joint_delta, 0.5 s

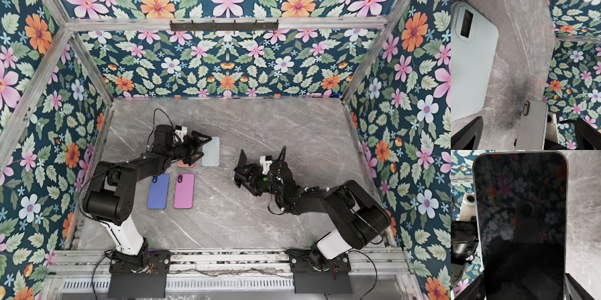R joints 32 90 24 41 -25 80, 285 -44 94, 46 79 -40, -24 -33 -91, 72. L joints -13 103 51 17 43 -64, 402 94 116, 42 -80 -43, 19 -38 90, 94. Camera -121 10 970, 51 0 -86, -1 -100 -1

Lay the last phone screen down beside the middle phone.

R540590561708541570484 L513508471664605428501
